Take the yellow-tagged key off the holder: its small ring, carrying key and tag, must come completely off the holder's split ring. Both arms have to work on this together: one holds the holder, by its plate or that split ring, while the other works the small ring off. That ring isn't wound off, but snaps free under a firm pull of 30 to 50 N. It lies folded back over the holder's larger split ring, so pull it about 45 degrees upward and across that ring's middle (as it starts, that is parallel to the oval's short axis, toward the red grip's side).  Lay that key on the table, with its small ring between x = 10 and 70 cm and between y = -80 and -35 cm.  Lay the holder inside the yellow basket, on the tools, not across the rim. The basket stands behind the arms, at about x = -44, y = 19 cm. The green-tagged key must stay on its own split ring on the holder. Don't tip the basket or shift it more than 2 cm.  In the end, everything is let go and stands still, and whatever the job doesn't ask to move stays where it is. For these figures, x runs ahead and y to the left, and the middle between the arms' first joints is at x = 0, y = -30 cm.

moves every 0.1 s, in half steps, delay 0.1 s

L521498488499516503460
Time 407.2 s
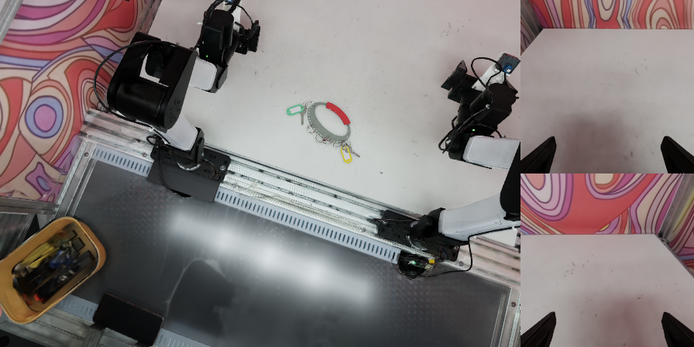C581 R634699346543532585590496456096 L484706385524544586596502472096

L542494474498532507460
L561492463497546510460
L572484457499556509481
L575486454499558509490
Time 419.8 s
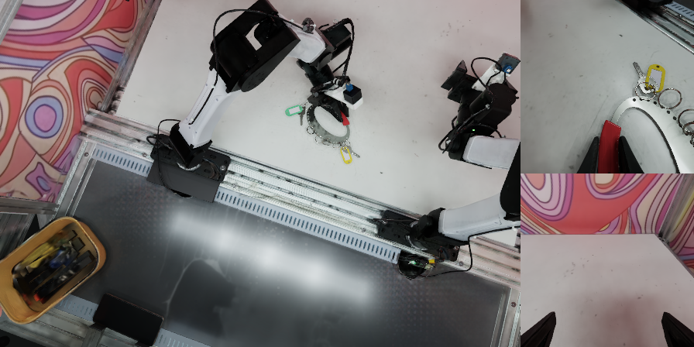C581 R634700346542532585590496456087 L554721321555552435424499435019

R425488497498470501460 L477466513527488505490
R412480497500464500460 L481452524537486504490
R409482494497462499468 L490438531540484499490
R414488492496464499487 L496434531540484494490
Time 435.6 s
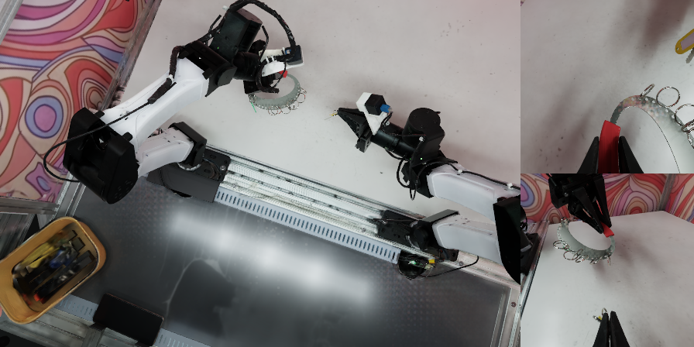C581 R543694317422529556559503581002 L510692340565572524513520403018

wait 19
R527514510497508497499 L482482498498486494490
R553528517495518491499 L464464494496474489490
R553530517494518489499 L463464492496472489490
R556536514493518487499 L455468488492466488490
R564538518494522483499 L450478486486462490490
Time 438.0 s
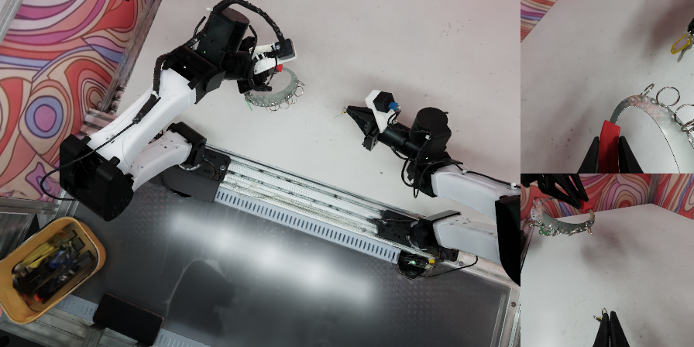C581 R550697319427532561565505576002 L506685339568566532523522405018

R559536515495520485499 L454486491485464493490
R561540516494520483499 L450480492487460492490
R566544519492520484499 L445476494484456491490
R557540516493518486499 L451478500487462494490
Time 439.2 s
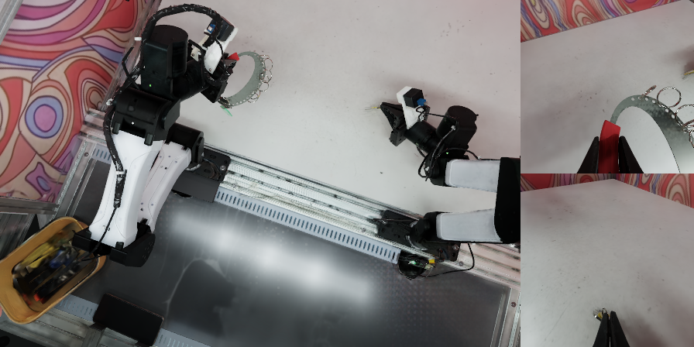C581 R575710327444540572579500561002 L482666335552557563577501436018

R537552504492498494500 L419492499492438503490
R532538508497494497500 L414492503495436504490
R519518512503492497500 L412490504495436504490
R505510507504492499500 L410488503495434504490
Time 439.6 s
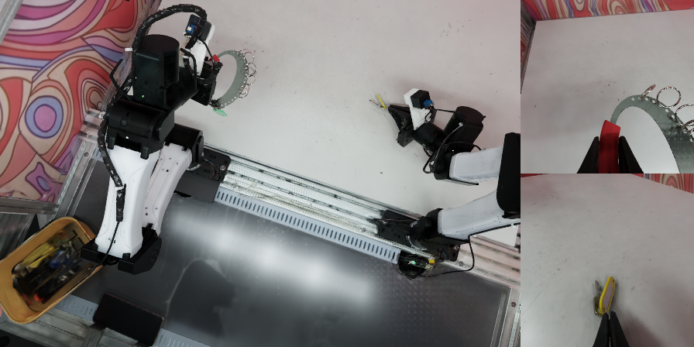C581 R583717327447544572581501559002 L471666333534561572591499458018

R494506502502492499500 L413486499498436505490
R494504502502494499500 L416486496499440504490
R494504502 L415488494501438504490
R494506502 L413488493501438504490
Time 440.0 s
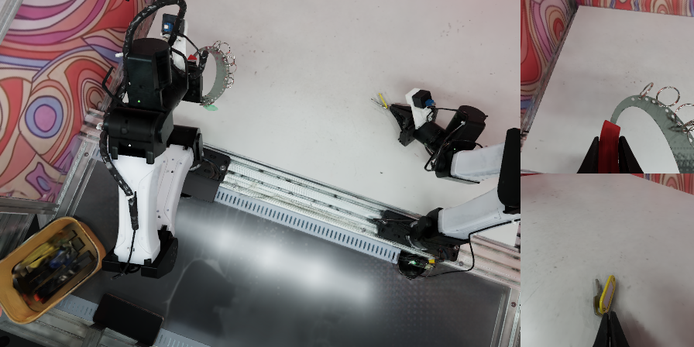C581 R583717328446544572580500560002 L460666333511564576599499487018

R494506502 L422488490501444504490
R494506502 L424486489503446503490
R494506502 L430484489503452503490
R496506501 L436484489504456505490
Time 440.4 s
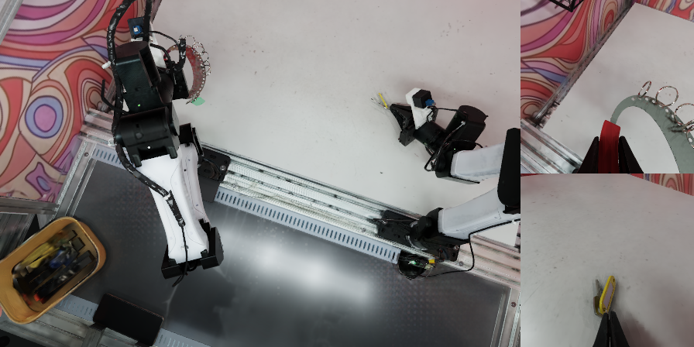C581 R583717328446544572580500560002 L446667331483565574597499523018

R496504501 L443484484504460505490
R497502503 L447484483504462505490
R497502503 L446484473502458506490
R497502503 L445484466502456506490
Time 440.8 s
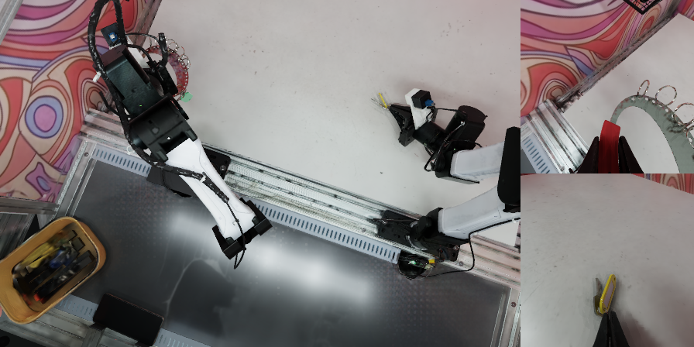C581 R583717328446544571580500560002 L436666327463565567587499549018

R497502503 L450486462502458506490
R497502503 L450486462501458504490
R497502503 L454486461501460504490
R497502503 L457486464499462504490
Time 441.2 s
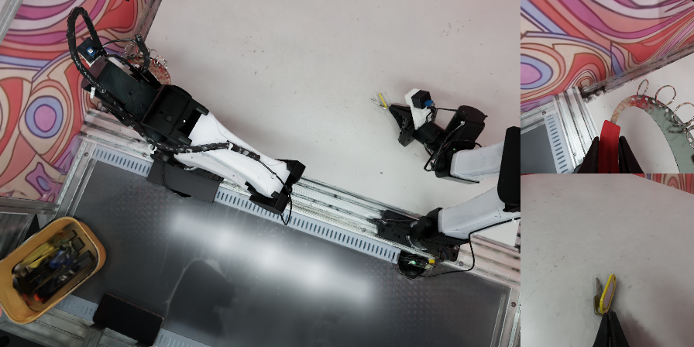C581 R583717328445544571579500561002 L427666320444564552568499573018

R497500503 L462486460499464504490
L465488455499462503490
L461488439499450503490
L468488441499454503490
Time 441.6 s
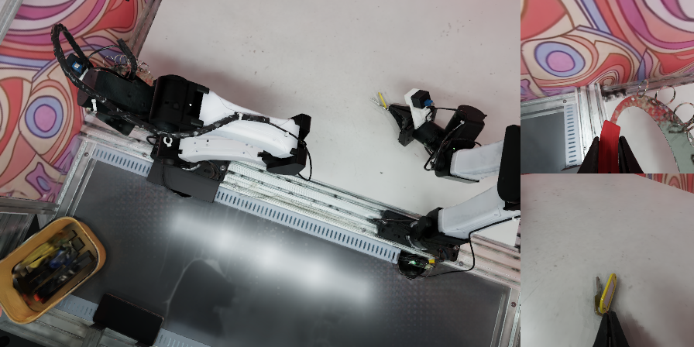C581 R583718328445544571579500561002 L421666312432564537547499588018

L474490446498460501490
L476490445498462501490
L474492439498460501490
L471492432498458501490
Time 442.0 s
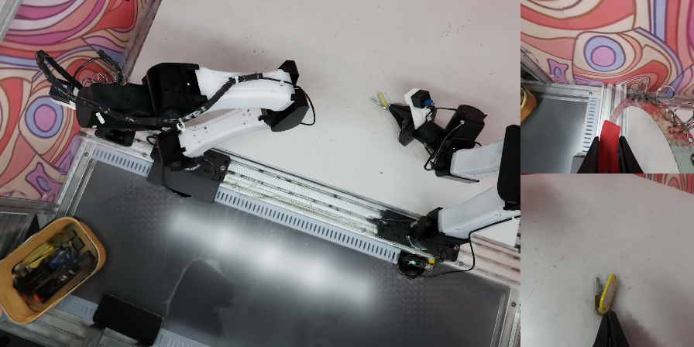C581 R583718328445544571579500561002 L417666302424563515519500598018

L467492427500462500490
L462492418500464500490
L462492431498474501490
L461490433494476502490
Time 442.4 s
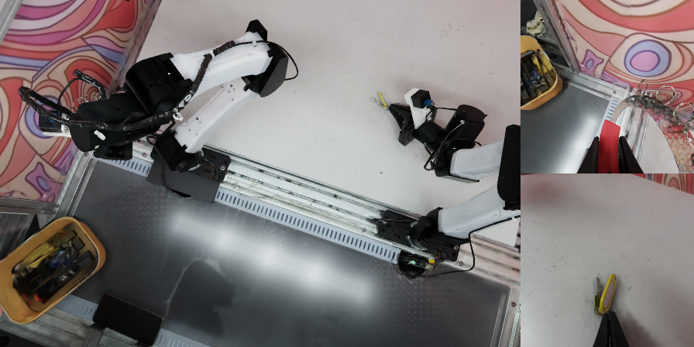C581 R583718328445544571579500561002 L414666289425566496493498600018

L459490428492474503490
L464494424494468502490
L463500409496460499490
L464500398496454499490
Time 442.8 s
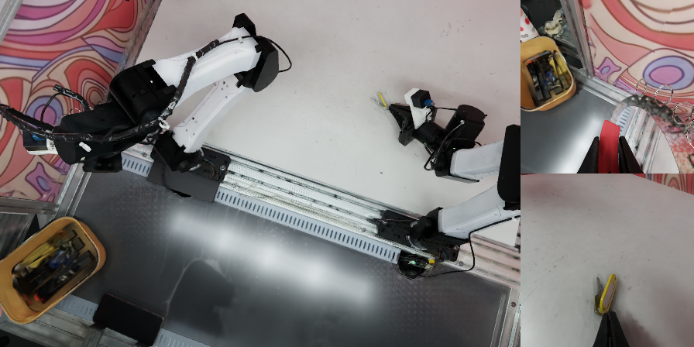C581 R583718328445544571579500561002 L409665282425565489483498599018

L468498405496458499490
L468498399496454499490
L467498397494452500490
L470496404492456503490
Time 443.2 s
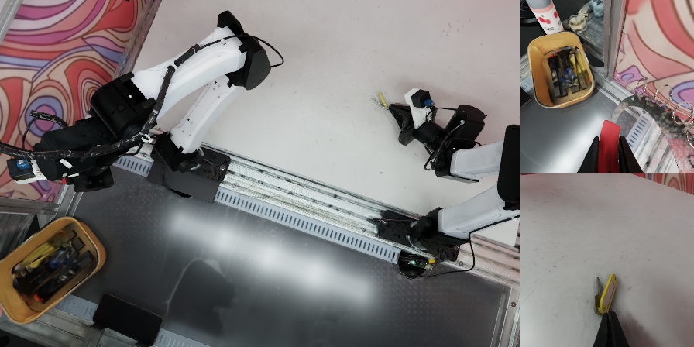C581 R583718328445544571579500561002 L405667271430568477466498594018

L467498401492456503490
L464500398492458503490
L462506393494456500490
L460508389494456500490
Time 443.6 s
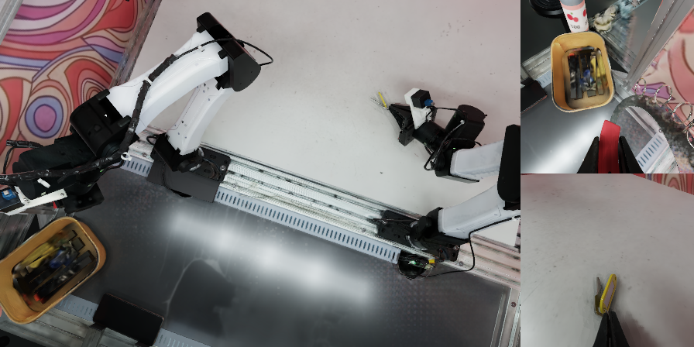C581 R583718328445544571579500561002 L400669259437570466450498587018

L460502387491456503490
L460496387489456504490
L467480408486464507490
L464476407486464509490
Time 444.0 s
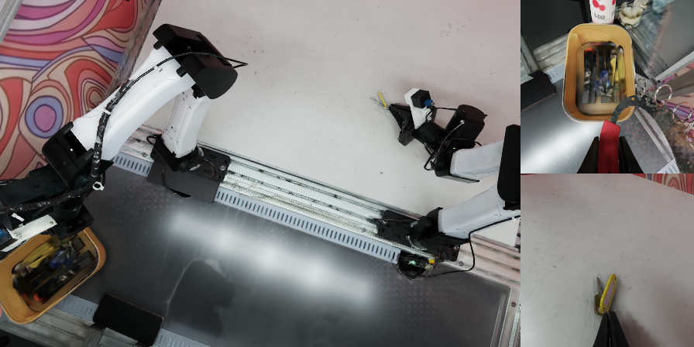C581 R583718328445544571579500561002 L395677246448575460437498577018

L463480403486464507490
L460488395489462504490
L468490410489466504490
L475486420487468505490
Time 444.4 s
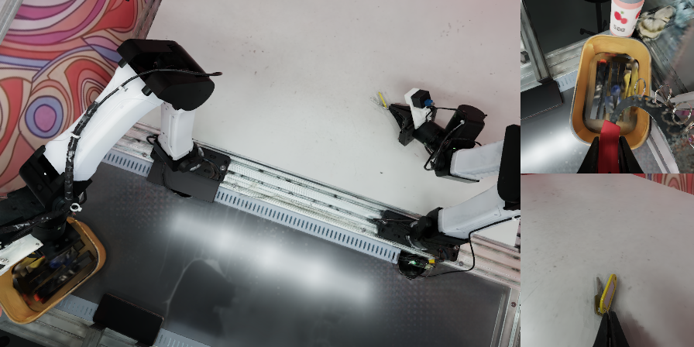C581 R583718328445544571579500561002 L389679236454576454427498569018

L478482427487470507490
L479482429487472505490
L481484435489474504490
L486484443489478504490
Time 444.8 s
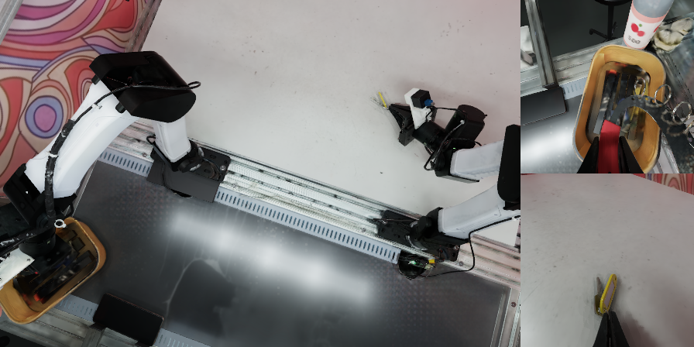C581 R583718328445544571579500561002 L386681228459576449421499561018

L489482451489480504490
L492482454488482502490
L490484455490482501490
L490484455490482501490
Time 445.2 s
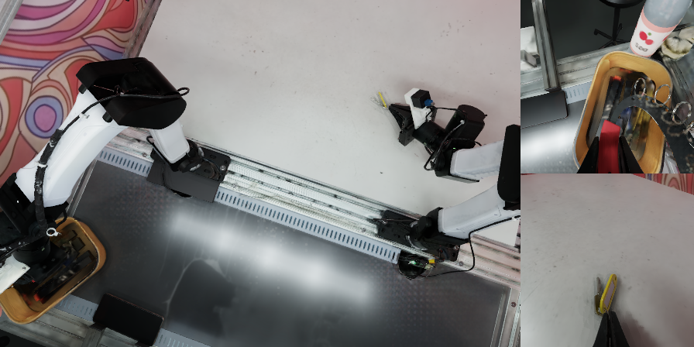C581 R583718328445544571579500561002 L384681225462576447418499557018

L491486457490482501490
L495486462490484501490
L497484467490486501490
L498482471488488502490
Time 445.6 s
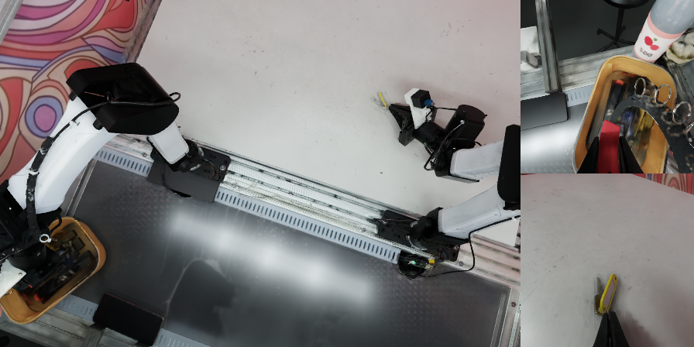C581 R583718328445544571579500561002 L383682222464576446416499555018

L499480473488490502490
L499482473488490502490
L499482475490490501490
L499482475490490501490
L499484475490490501490
L499484475490490501490
L499484475490490501490
L499482475490490501490
L499482475490490501490
L498484477490492501490
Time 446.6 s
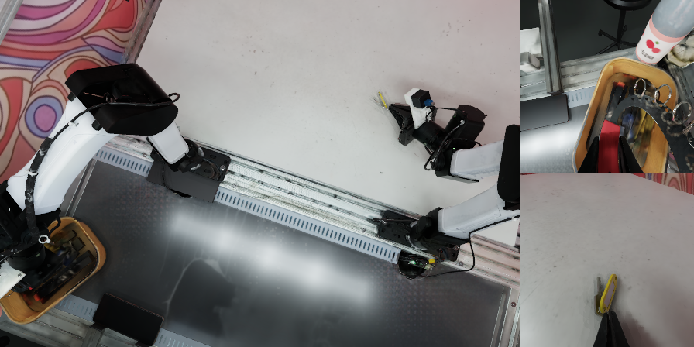C581 R583718328445544571579500561002 L383681221465576445415499553018

L500488481492492501490
L500490481492492501490
L500490483492494501490
L498490484494494500490
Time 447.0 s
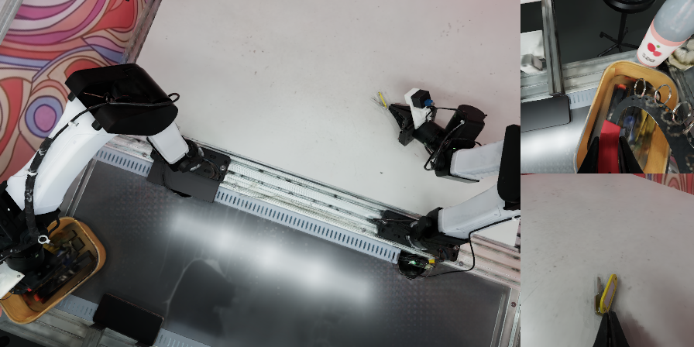C581 R583718328445544571579500561002 L383681221465575444415500553018

L499492485494494500490
L499492485494494500490
L499492485494494500490
L499492485494494500490
L499492485494494500490
L499492485494494500490
L500492487494496502490
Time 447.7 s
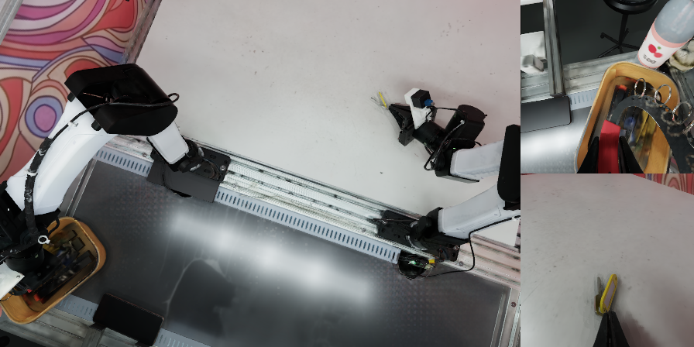C581 R583718328445544571579500561002 L383681220465575443415500552018

L499492490
L498492494
L501494496
L501496497
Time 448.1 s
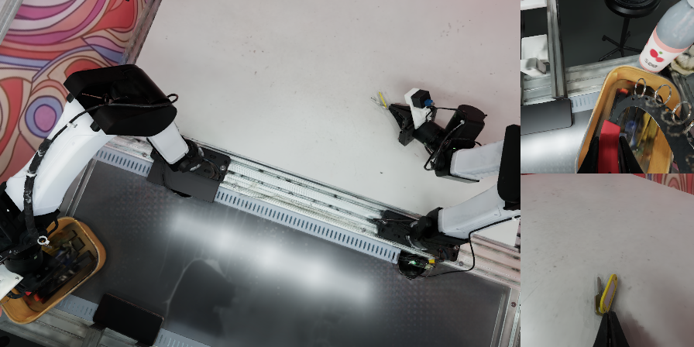C581 R583718328445544571579500561002 L383680219466574442414500551018

L501496497
L501496497
L501496497
L501496497
L499496498
L499496498
L499496498
L499496498
L499496498
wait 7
R500500500500500500530 L487522494499514496490
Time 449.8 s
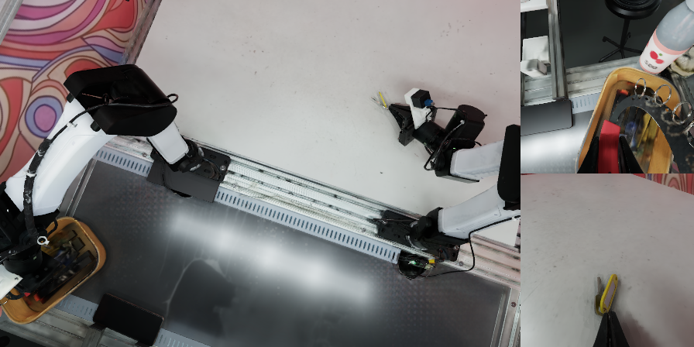C581 R583718328445544571579500561002 L383680219466573441414500551018

R500500500500500500530 L474544488497528492490
R500500500500498500519 L463566486497542491490
L456582490498552488490
R506480498 L454590497498556488490
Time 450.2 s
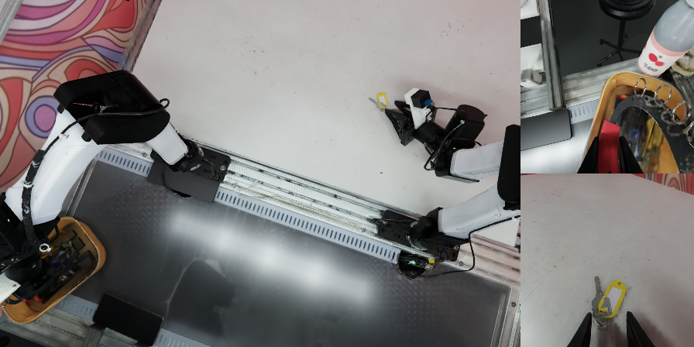C581 R583717328445544571579500561030 L380684215462573442419504558018

R509460495 L451590499497556491490
R518436491 L461586503498546494490
R523424487 L470582506499536496490
R529434479492500503500 L483568511499526498490
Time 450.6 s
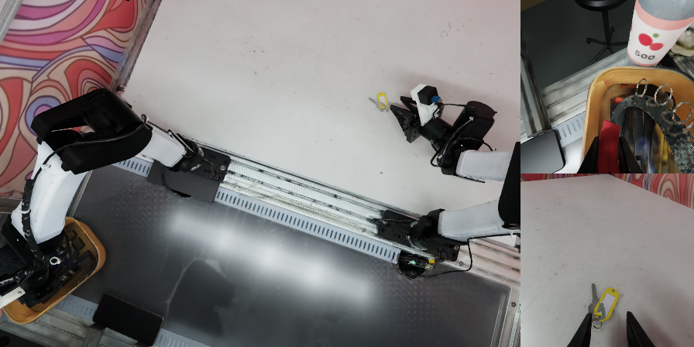C581 R585709329445541573579496561030 L374696212456574450432509573018

R527452469487498505500 L488556513500518500490
R524468466483498506500 L492546513501514502490
R513484470485496505500 L495536515503510501490
R499498475487496505500 L497544514504510501490
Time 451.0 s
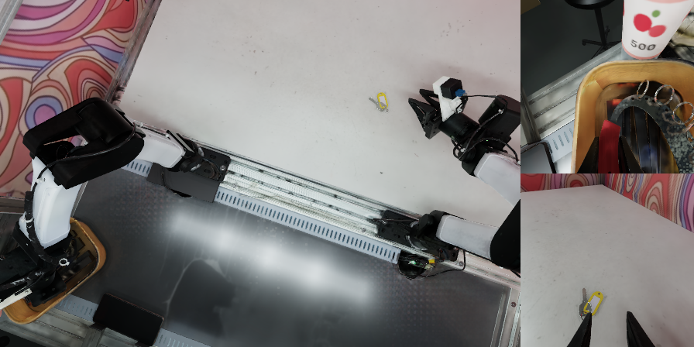C581 R591699328447541574580495560030 L373703211453573451436510576018

R493504479489496504500 L499548515504508501490
R495502485492496503500 L500556517506508498490
R497496491 L503550520508508497490
R498492494 L503544520508508497490
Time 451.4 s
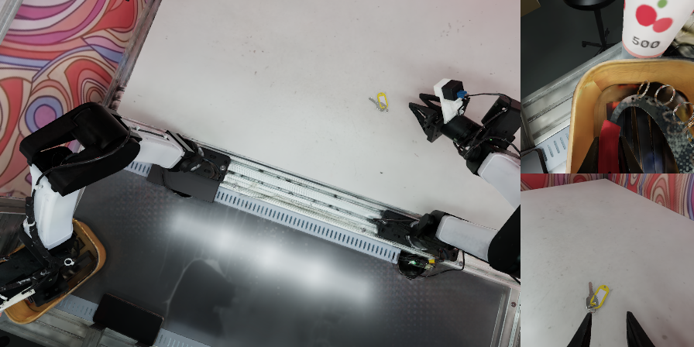C581 R591700326445544571579500561030 L372706211452572450436510576018

R499492496 L501540521506508498490
R499490498 L503542520506508498490
R501492497 L503546520506508498490
R502492499 L503546520508508497490
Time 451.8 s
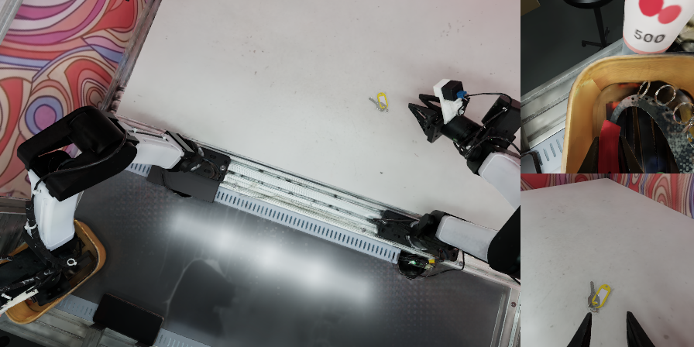C581 R591700325444545570578500562030 L372709210452572450436510576018

R501494497 L503540520508508497490
R499494498 L506538521508508497490
R499492498 L508536523507508495490
R499492498 L511536524509506495490
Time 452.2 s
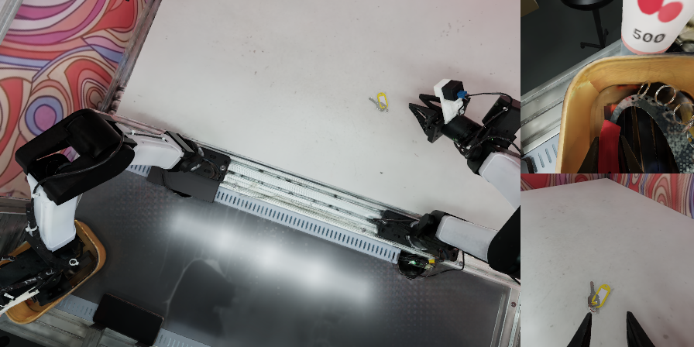C581 R591700325444545570578500562030 L371710210450571450437510577018

R499492498 L511536524508506493490
R500494500 L511536524508506493490
R500494500 L511536524508506493490
R500494500 L511536524508506493490
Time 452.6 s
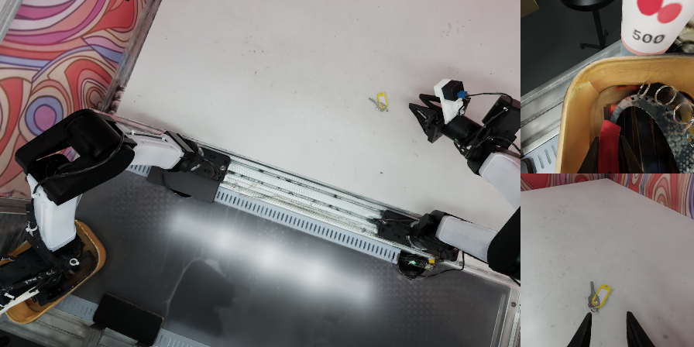C581 R591700325444544570578500562030 L371710210450571450437510577018

R500494500 L511536524508506493490
R499496498 L511536524508506493490
R500496500 L513536523508506493490
R500496500 L511532519508504493490
R500496500 L511524513506502492490
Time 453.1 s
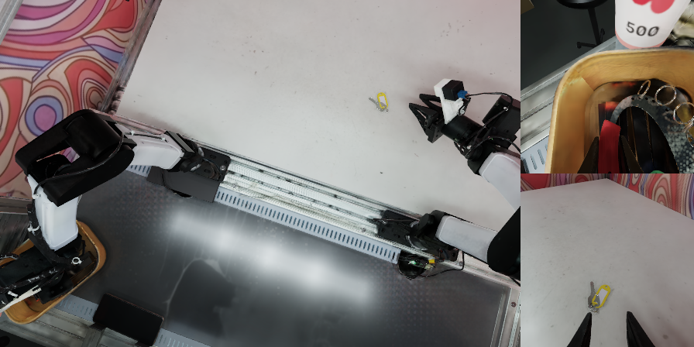C581 R591699325444544570578500562030 L371712212449572453438508578018

R499496498 L507514508502502495490
R500496500 L506508506
R500496500 L506508506
L506508506
